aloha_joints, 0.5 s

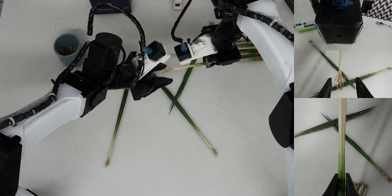R joints 21 131 126 -85 -14 -89, 397 -103 121, -10 23 -97, 94 34 -1, 8. L joints -28 97 57 4 36 22, 350 11 143, 29 -83 -48, -93 -36 4, 40. Camera 12 -1 876, 35 7 -93, 4 -100 -6
[-0.487, 1.698, 0.993, 0.063, 0.635, 0.382, 0.43, 0.369, 2.279, 2.195, -1.476, -0.247, -1.545, 0.09]

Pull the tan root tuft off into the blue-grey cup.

[-0.495, 1.700, 1.004, 0.103, 0.627, 0.377, 0.42, 0.374, 2.283, 2.201, -1.481, -0.248, -1.544, 0.05]
